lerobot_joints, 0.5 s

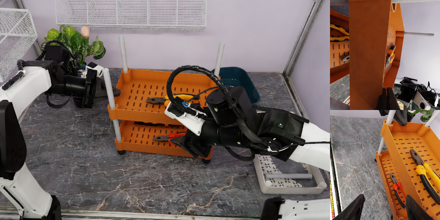R joints 62 54 57 -38 7 -15, 167 -47 262, 50 66 -56, 86 -43 27, 59. L joints -1 89 73 -47 70 -28, 324 139 248, 13 -94 -31, 5 -31 95, 0. Camera -249 -4 768, 69 -1 -72, 0 -100 1
{"right_j1.pos": 61.7, "right_j2.pos": 53.9, "right_j3.pos": 57.0, "right_j4.pos": -37.6, "right_j5.pos": 7.0, "right_j6.pos": -15.0, "right_grip.pos": 68, "left_j1.pos": -1.4, "left_j2.pos": 89.2, "left_j3.pos": 73.4, "left_j4.pos": -47.4, "left_j5.pos": 69.9, "left_j6.pos": -28.4, "left_grip.pos": 0}

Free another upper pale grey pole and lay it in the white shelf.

{"right_j1.pos": 71.6, "right_j2.pos": 77.5, "right_j3.pos": 63.1, "right_j4.pos": 11.9, "right_j5.pos": 30.0, "right_j6.pos": 0.5, "right_grip.pos": 68, "left_j1.pos": -1.4, "left_j2.pos": 89.5, "left_j3.pos": 73.3, "left_j4.pos": -48.3, "left_j5.pos": 68.7, "left_j6.pos": -28.6, "left_grip.pos": 0}
